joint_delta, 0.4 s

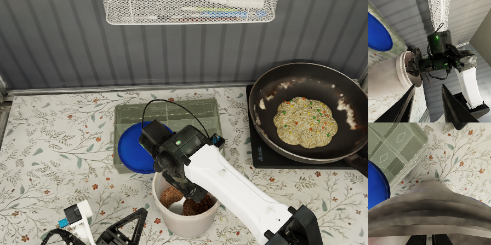R joints 43 133 129 -82 14 82, 363 -15 119, 20 -14 -97, -62 -78 -2, 9. L joints -47 52 12 44 -11 -70, 245 91 232, 81 -59 6, -24 -23 94, 50. Camera -5 -8 921, 56 2 -83, 1 -100 -1

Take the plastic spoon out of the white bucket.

R489424524489467489491 L500500500500500500501
